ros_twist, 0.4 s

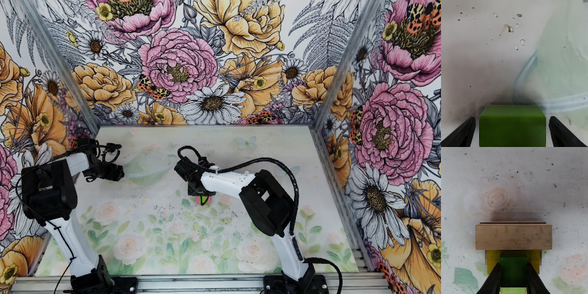R 345 2 50, 41 0 -91, 0 -100 0, 28. L 439 399 25, 40 -8 -91, -20 -98 -1, 82. Camera -139 -58 884, 65 -1 -76, -1 -100 0

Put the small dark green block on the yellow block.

right_twist: {linear: {x: 0.003, y: 0.000, z: 0.002}, angular: {x: 0.00, y: -0.02, z: 0.00}}
right_gripper: {position: 0.000}
left_twist: {linear: {x: -0.001, y: 0.001, z: 0.001}, angular: {x: 0.00, y: 0.00, z: 0.00}}
left_gripper: {position: 0.083}
